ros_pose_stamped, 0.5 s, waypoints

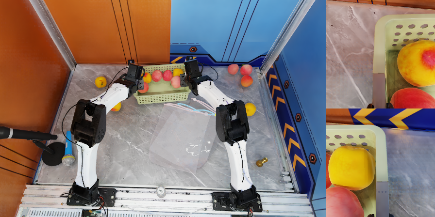R 595 -109 92, 71 10 -70, 13 -99 -1, 11. L 561 172 93, 70 10 -70, 13 -99 -1, 11. Camera -99 -11 933, 51 3 -86, 3 -100 -1
right_pose: {position: {x: 0.5948, y: -0.1092, z: 0.0919}, orientation: {x: -0.920, y: -0.057, z: -0.385, w: 0.031}}
right_gripper: {position: 0.0113}
left_pose: {position: {x: 0.5610, y: 0.1719, z: 0.0935}, orientation: {x: -0.921, y: -0.057, z: -0.383, w: 0.031}}
left_gripper: {position: 0.0114}

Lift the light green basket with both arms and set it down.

right_pose: {position: {x: 0.5979, y: -0.1145, z: 0.0808}, orientation: {x: -0.912, y: -0.052, z: -0.406, w: 0.022}}
right_gripper: {position: 0.0000}
left_pose: {position: {x: 0.5679, y: 0.1685, z: 0.0799}, orientation: {x: -0.914, y: -0.050, z: -0.403, w: 0.027}}
left_gripper: {position: 0.0009}
